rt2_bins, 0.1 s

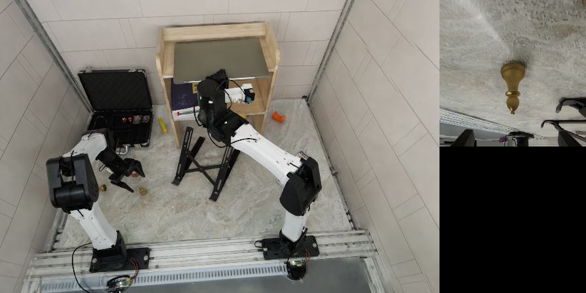R 449 -89 438, 95 -30 1, -1 2 100, 15. L 268 263 79, -25 -43 -86, 86 -51 1, 66. Camera -182 -38 956, 56 -4 -83, -7 -100 0

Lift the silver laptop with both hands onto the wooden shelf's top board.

0 128 128 128 128 128 128 255 128 128 128 128 128 128 75
